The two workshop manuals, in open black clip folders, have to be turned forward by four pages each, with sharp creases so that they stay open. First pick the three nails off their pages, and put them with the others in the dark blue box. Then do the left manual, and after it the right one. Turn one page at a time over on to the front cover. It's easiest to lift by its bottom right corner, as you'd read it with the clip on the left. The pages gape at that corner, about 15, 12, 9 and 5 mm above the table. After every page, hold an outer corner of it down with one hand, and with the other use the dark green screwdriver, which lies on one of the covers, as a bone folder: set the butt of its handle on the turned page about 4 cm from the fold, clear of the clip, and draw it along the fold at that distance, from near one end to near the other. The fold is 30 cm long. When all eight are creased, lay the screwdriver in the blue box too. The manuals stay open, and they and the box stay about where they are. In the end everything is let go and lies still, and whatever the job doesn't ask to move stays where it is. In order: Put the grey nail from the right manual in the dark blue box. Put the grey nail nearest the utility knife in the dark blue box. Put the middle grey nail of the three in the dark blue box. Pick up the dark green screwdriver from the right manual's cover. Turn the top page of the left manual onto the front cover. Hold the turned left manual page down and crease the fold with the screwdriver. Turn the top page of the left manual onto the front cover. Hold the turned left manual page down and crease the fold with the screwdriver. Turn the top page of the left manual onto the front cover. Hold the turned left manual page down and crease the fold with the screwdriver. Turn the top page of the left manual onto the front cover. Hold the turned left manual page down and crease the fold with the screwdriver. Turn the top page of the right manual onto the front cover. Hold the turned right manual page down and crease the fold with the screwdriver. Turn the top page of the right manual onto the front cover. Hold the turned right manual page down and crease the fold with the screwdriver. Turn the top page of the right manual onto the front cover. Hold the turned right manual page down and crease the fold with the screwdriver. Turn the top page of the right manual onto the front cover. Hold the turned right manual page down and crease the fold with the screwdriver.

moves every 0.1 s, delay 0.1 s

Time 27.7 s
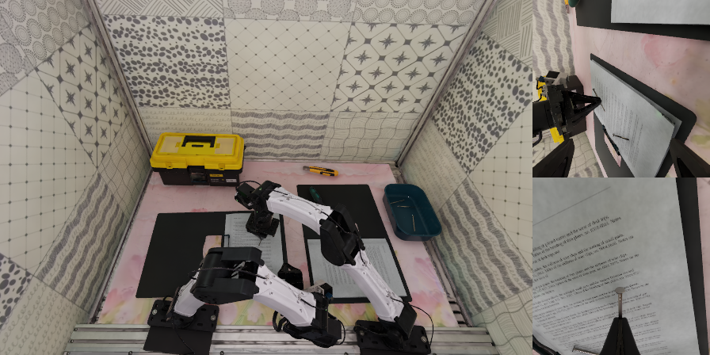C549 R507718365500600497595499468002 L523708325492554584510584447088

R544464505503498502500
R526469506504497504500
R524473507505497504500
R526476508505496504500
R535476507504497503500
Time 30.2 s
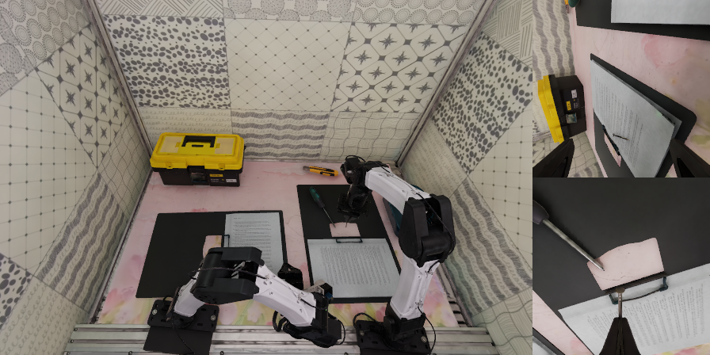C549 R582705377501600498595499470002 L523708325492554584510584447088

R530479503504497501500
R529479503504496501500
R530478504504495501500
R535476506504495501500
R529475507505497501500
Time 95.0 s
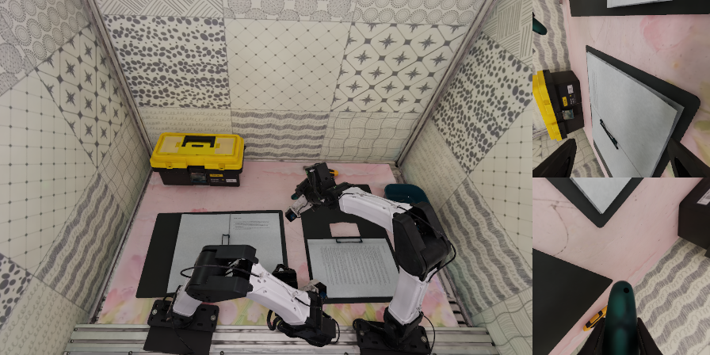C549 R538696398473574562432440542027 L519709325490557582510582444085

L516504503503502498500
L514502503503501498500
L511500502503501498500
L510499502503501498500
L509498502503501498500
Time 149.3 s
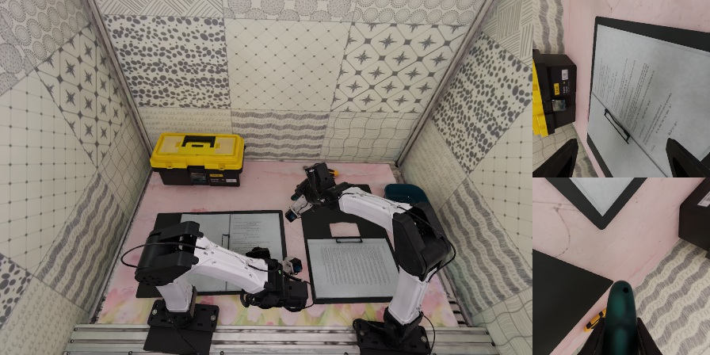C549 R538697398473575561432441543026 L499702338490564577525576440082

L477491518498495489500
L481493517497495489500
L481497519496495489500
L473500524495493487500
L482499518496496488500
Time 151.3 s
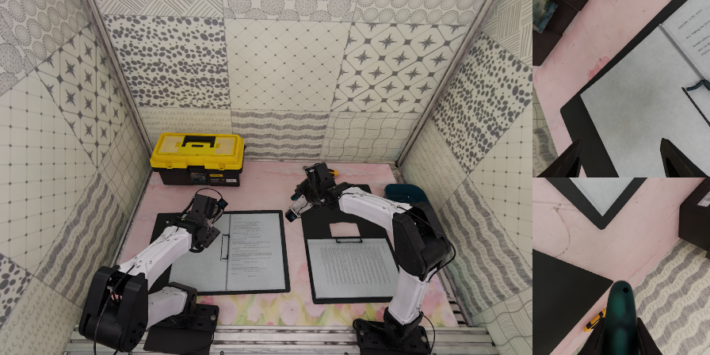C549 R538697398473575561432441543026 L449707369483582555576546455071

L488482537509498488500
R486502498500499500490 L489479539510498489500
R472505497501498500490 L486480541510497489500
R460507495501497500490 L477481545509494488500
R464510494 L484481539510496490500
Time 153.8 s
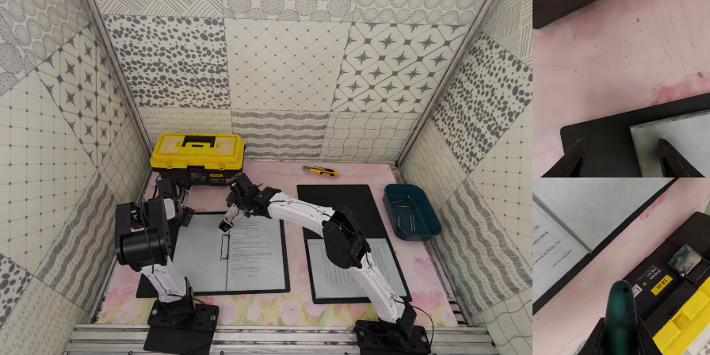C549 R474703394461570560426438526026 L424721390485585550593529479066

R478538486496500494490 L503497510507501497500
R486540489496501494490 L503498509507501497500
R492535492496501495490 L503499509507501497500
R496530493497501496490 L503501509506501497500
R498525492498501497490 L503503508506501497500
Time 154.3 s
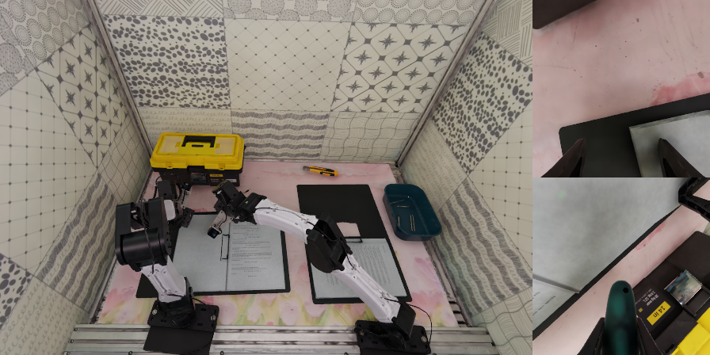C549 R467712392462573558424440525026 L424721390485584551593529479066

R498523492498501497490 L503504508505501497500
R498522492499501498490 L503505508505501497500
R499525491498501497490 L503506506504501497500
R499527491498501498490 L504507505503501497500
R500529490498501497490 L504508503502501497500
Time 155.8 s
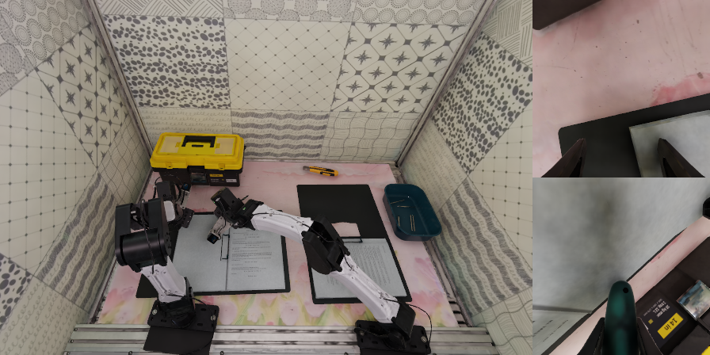C549 R466718391464573559424441526026 L424721390486584553594529479066

R501512496 L505509503501501497500
R501512496 L505509503501502497500
R501512496 L505509503501502497500
R502515487497496499490 L505508500501501497500
R503518477496493499490 L505507498501501497500
R503519467494490499490 L505507498501501497500
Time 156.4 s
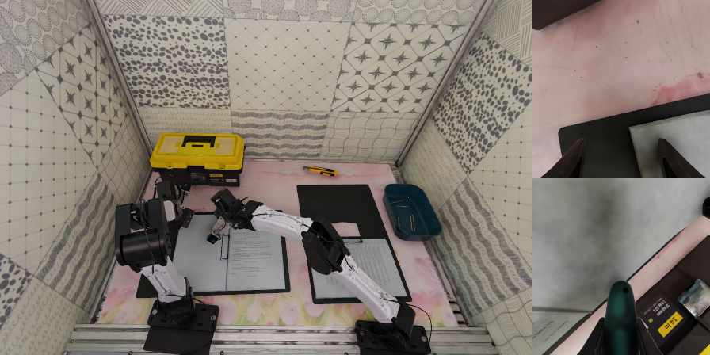C549 R467718391463570560425439526026 L424721390486584553594529480066

R502519457492486497490 L506507498501502497500
R502520447490483494490 L505507498500502497500
R502520438488479492490 L505507498500502496500
R502520431487477491490 L505507498500501496500
R502520429486476491490 L505507498500501497500
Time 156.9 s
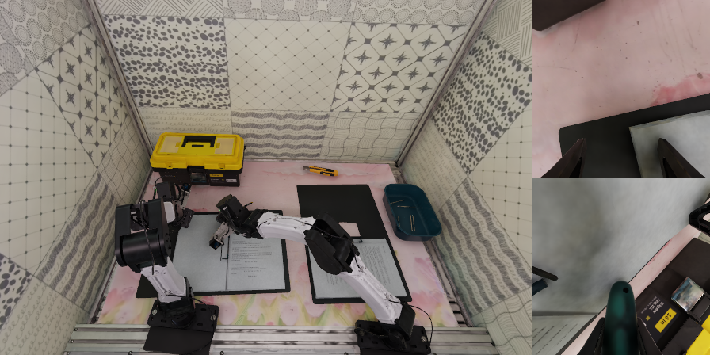C549 R467718384455567559428434519026 L424721390486583554594529480066

R503520428486476491490 L505507498500501497500
R503520428486475491490 L505507498500502497500
R504520427486475491490 L505507498500502497500
R500500500500500500490 L500500500500500500500
R500500500500500500490
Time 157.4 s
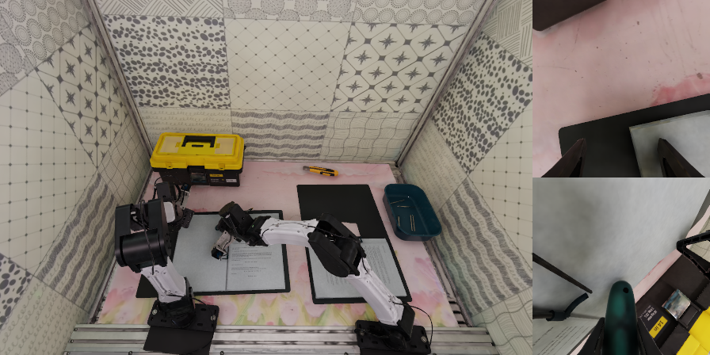C549 R467718376449566555427433513026 L424721390486583554594529480066

R498501505 L500499499
R501501507
R501501507 L501498499
R502500506 L501497498
R503500506 L501497498
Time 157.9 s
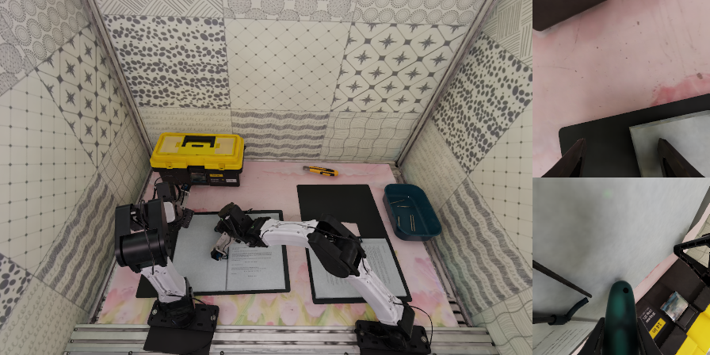C549 R466718377449566555427433514026 L424721390486583554594529480066

R503501505 L501497498
R503501505 L501497498
R503486506 L502499498
R502472506 L503501498500501498500
R502469517496503497490 L504503498
R501467528493506497490 L505505498500501497500
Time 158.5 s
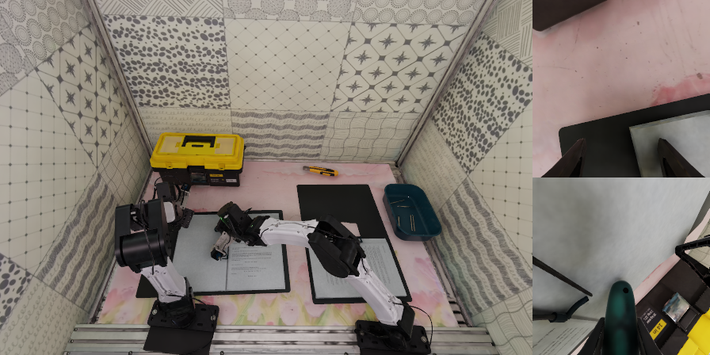C549 R466718377452570553425436515026 L424721390486583554594529480066

R502471541490510498490 L506505498500502497500
R509482543487512497490 L505504498500501497500
R514493529488510495490 L506504498500502497500
R516507513491506495490 L506504498500502497500
R515513500493502495490 L506505498499502497500
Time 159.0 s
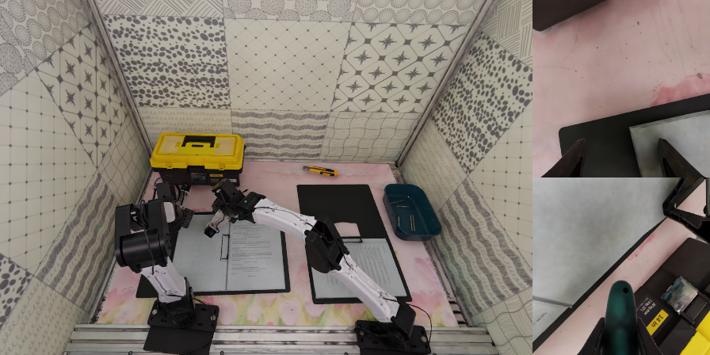C549 R465714393459575552427439531026 L424721390486583554594529480066

R508509499496500498490 L506504498500502497500
R502501502 L506504498500502497500
R501499503 L506504498500502497500
R501500502 L506504498500502497500
R501503502 L506505498499502497500
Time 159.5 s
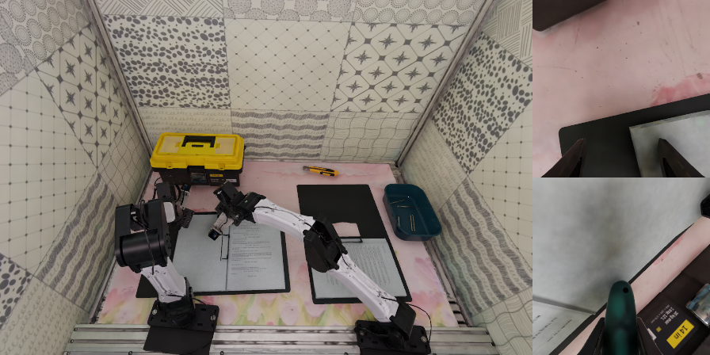C549 R467718391462578549425443533026 L424721390486583554594529480066

R501506501 L506504498499502497500
R501509501 L506504498500501497500
R502511501 L506504498500501497500
R502512501 L506504498500502497500
R502512501 L505504498499502497500
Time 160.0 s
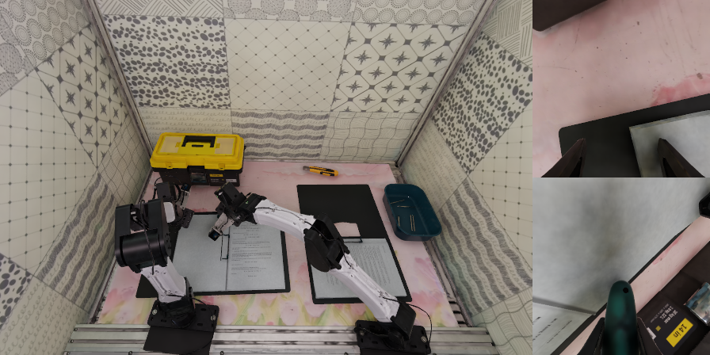C549 R467718391461577550426441532026 L424721390486583554594529480066

R502512501 L506504498499502497500
R502512501 L506504498499502497500
R502512501 L506504498500501497500
R502512501 L506504498500502497500
R502512501 L506504498499502497500
R502512501 L506504498499502497500
R502512501 L506504498500502497500
R504509491498498499490 L506506497500502497500
R506506482496496498490 L506507495499502497500
R507506474494494496490 L506507495499502497500
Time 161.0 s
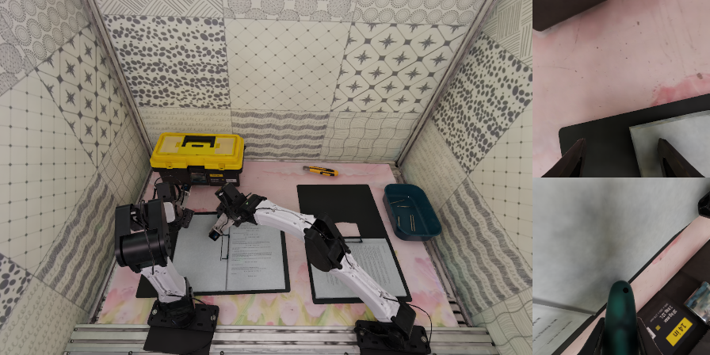C549 R467718391459576551427440531026 L424721390486583554594529480066

R508505465492492493490 L506507495499501497500
R507505456490490491490 L506507495499501496500
R507506446489488489490 L506507495499501497500
R507506440489485489490 L506507495499502497500
R507506437489483490490 L506507495499502497500
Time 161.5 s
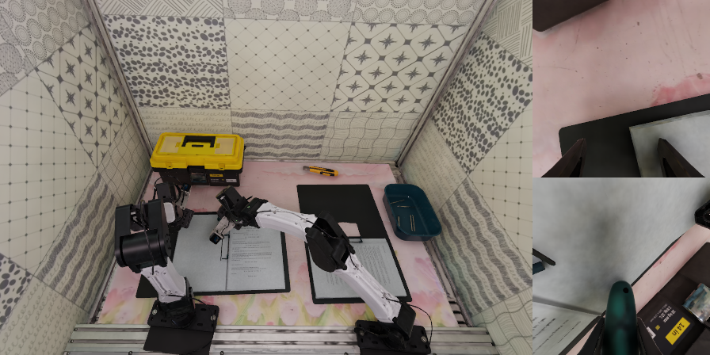C549 R468718386459576550425440530026 L424721390486583555594529480066

R507506436489481491490 L506507496499502497500
R507506437490480493490 L506507495499502496500
R507506437490479493490 L506507495499501496500
R506506436491479494490 L506507495499501496500
R505506436491478494490 L506507495498501497500
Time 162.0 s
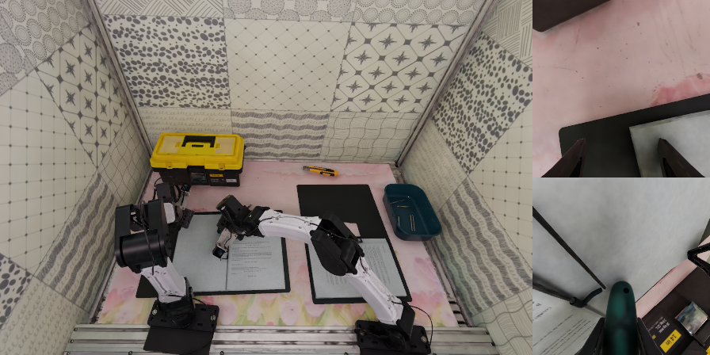C549 R469718373455578542420443520026 L424721390486582555594529480066

R504506435491478494490 L506507495498502497500
R504506434491478494490 L506507496498502497500
R505506433490478494490 L506507495498502497500
R505506432490477495490 L506507495498502497500
R506506432490477495490 L506507495498502497500
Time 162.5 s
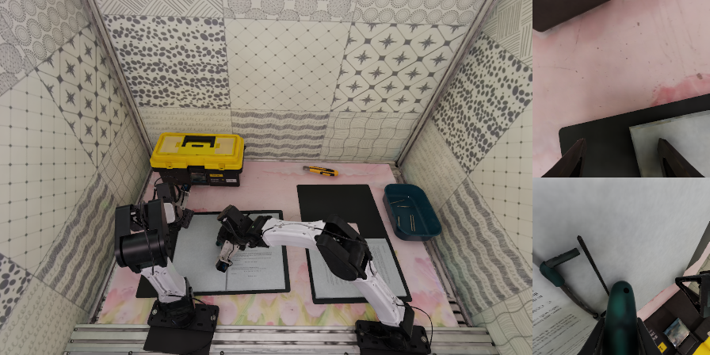C549 R469718361449579536418443508026 L424721390486582555594529480066

R506506432490477496490 L506507496498501496500
R507506432490478496490 L506507495498501496500
R507506431490478496490 L506507495498501497500
R507506433489479496490 L506507496498502497500
R507506442490481496490 L506507495498502497500
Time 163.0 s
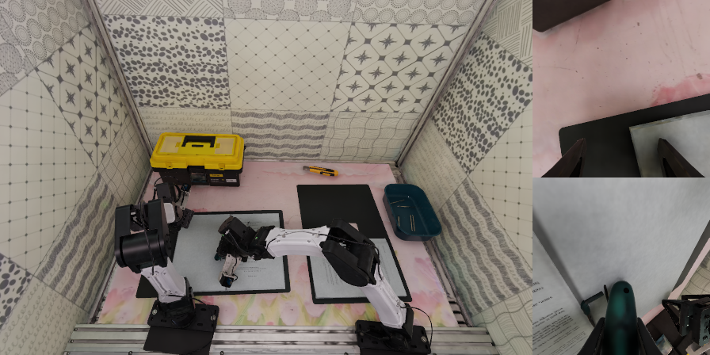C549 R469718348444578527418442497026 L424721390486582555594529480066

R508505446490483496490 L506507495498502497500
R509505449490484496490 L506507495498502497500
R509505448490485496490 L506507495498501497500
R509505450491485495490 L506507496498501496500
R509505452491486495490 L506507495498501497500
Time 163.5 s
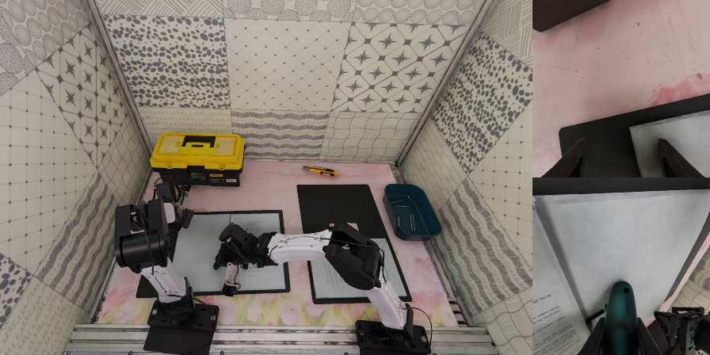C549 R469718342441577523420441492026 L424721390486582555594529480066

R509505454491487495490 L506507495498502497500
R509505454491488495490 L506507495498502497500
R509504454491488495490 L506507495498502497500
R509504456491489495490 L506507495498502497500
R510504459491489494490 L506507495498501497500
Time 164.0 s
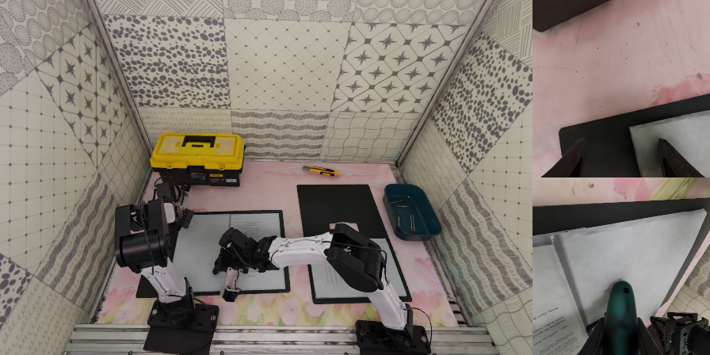C549 R469718338440577521420441489026 L424721390486582555594529480066

R510504462491490494490 L506507496498501496500
R510504464491490495490 L506507495498501497500
R510504465492490495490 L506507495498502497500
R510504466492491495490 L506507495498502497500
R510504466492491494490 L506507495498502497500
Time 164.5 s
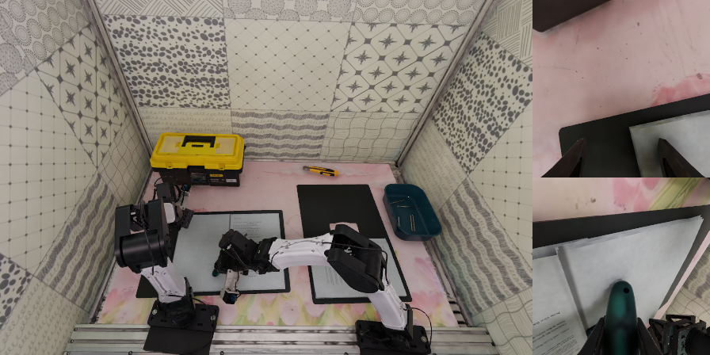C549 R469718337440577520420441489026 L424721390486582555594529480066

R510504466492491494490 L506507495498502497500
R510504466492491494490 L506507495498501497500
R509489467492491494490 L506507496498501496500
R508474469492491494490 L506507495498501497500
R508464470493492495490 L506507495498502497500
R506450477495494497490 L506507495498502497500
R503436489497496500490 L506507495498502497500
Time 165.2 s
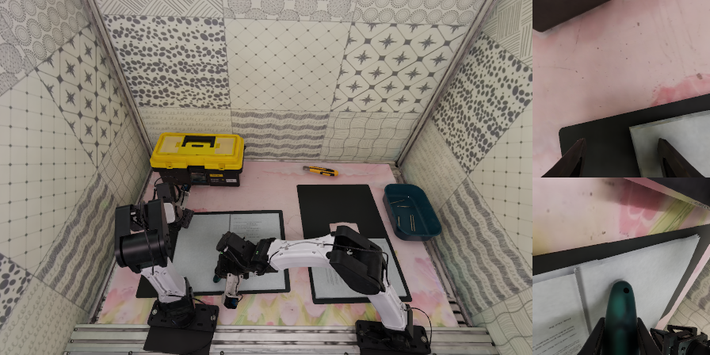C549 R471718330446583512416447488026 L424721390486582555594529480066

R497425500500499504490 L506507496498502497500
R502421511502502507490 L506507495498501497500
R513425518503505506490 L506507495498501496500
R515441516503505505490 L506507495498501497500
R521453525503508505490 L506507495498502497500
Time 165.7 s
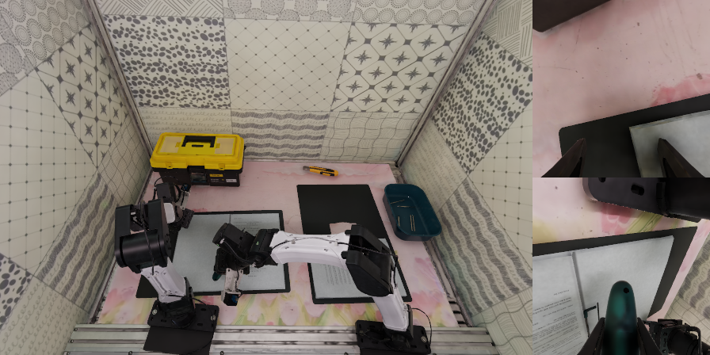C549 R472704331447584512416448489026 L424721390486582555594529480066

R526462533504510505490 L506507495498502497500
R533467539505512505490 L506507495498502497500
R526469531505510505490 L506507495498502497500
R524468531506510506490 L506494495499502497500
R523467532506510507490 L506480495499501497500
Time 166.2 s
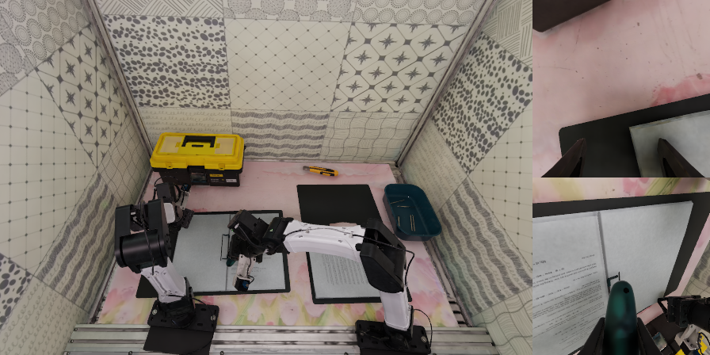C549 R483703342451585519414450499026 L424721390486583554594529480066

R529467536507511507490 L506467496500502497500
R522466531507510507490 L505467499502502497500
R522465533507510508490 L506459505506503499500
R523466533507510508490 L509457505507503500500
R529468537507511507490 L511453504507504500500
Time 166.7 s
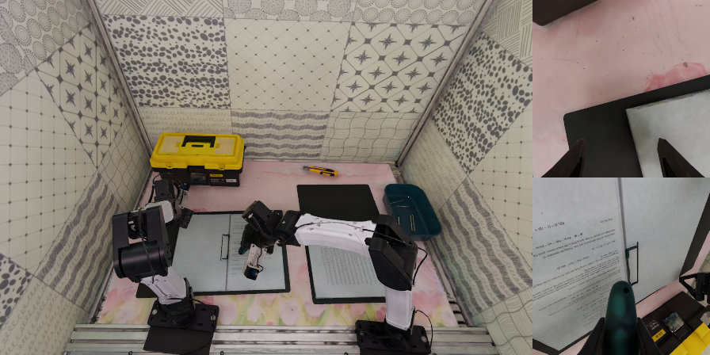C549 R492703350453584526414450507026 L425715385487586550594527479066

R523468531507510507490 L509458507508504500500
R522467532508510507490 L519467502508507502500
R524468532508510507490 L530476494507510504500
R529469536508511506490 L540479487507513505500
R523468531508509506490 L530483490506510503500
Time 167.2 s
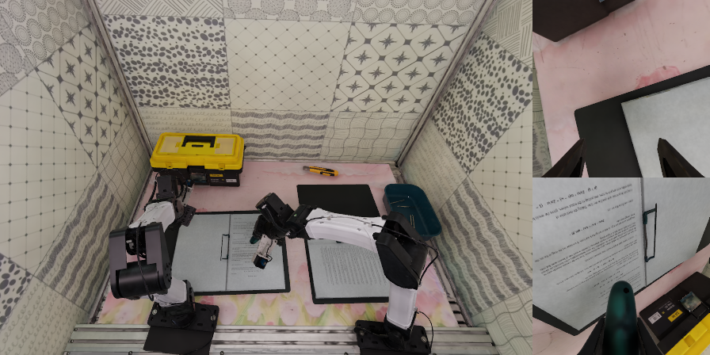C549 R502703361457584533415450517026 L433707382487583554590532472066

R524468532508510506490 L528485489506510504500
R525468532509510506490 L530486488506511505500
R530469536509511506490 L538486483506513506500
R524469531508509506490 L529485489506510504500
R525468532509509505490 L527485489506508504505
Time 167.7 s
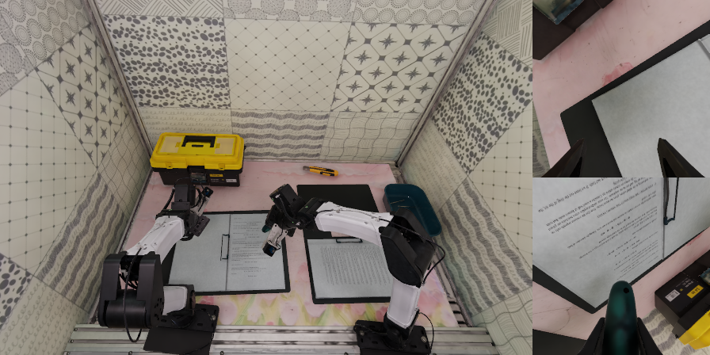C549 R513703372462583541418449526026 L445705375490581558582540459066

R526469532509509505490 L529487487506508504505
R531470536509511505490 L537488482506511505500
R525470530509509505490 L527488488505507502500
R525469530509509504490 L524488487505505502500
R526470531510509504490 L527489484505505503500
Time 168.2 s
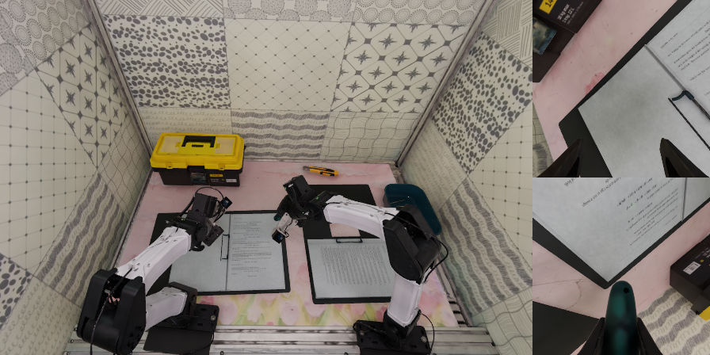C549 R523703382467582547422448535026 L456703368490579560572548449070

R531470536510511504490 L536488480506509504500
R525471531509509504490 L525490485506505502500
R526473531509509503490 L521491485506502502505
R526474532509509503490 L523492482506502503505
R530475538509511503490 L533491478507505504500
